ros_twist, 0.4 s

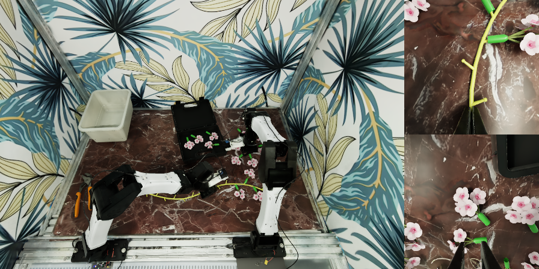R 395 -297 67, -3 4 -100, 100 4 -3, 20. L 246 -147 14, 21 -58 -78, -95 -32 -1, 5. Camera -99 -74 880, 60 -2 -80, -2 -100 1

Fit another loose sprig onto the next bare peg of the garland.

right_twist: {linear: {x: 0.031, y: -0.002, z: -0.014}, angular: {x: 0.01, y: -0.05, z: 0.29}}
right_gripper: {position: 0.020}
left_twist: {linear: {x: 0.003, y: 0.002, z: 0.000}, angular: {x: 0.00, y: 0.01, z: 0.02}}
left_gripper: {position: 0.000}
